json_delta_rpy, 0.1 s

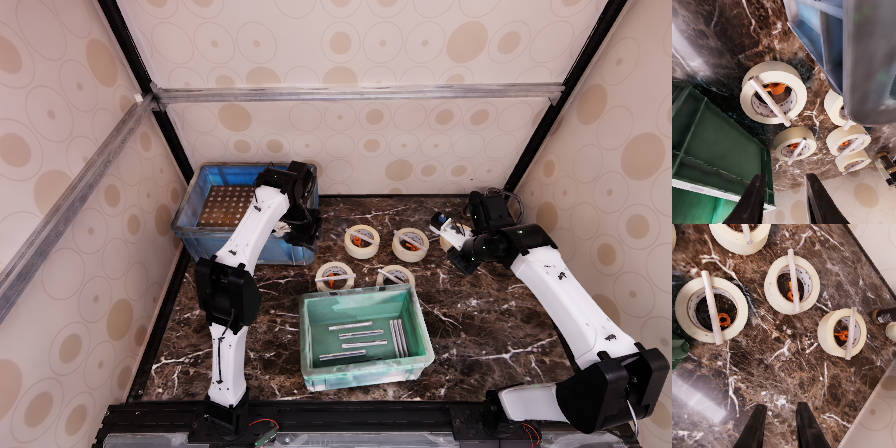R 335 -236 217, 49 10 -87, 65 -70 29, 20. L 386 117 195, 3 -35 -94, 93 -33 15, 31. Camera -126 66 886, 64 0 -77, -1 -100 0

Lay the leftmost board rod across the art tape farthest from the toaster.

{"left": {"position": {"x": 0.8, "y": 6.6, "z": 0.1}, "rotation": {"roll": -0.1, "pitch": 0.2, "yaw": 0.5}}}
